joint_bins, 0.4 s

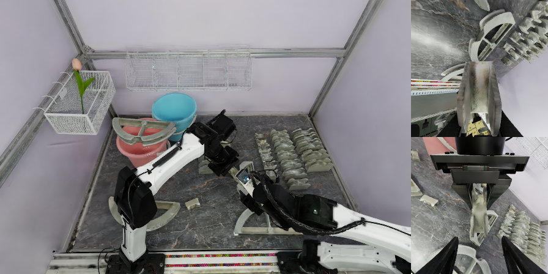R joints 68 56 52 -41 35 1, 193 -90 226, 75 32 -58, 60 -70 39, 67. L joints -45 109 106 -67 25 -84, 260 -48 200, -9 -53 -84, 60 -70 38, 32. Camera -122 62 864, 64 -1 -77, -1 -100 0

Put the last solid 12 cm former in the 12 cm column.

114 137 120 152 115 115 190 128 128 128 128 129 127 0
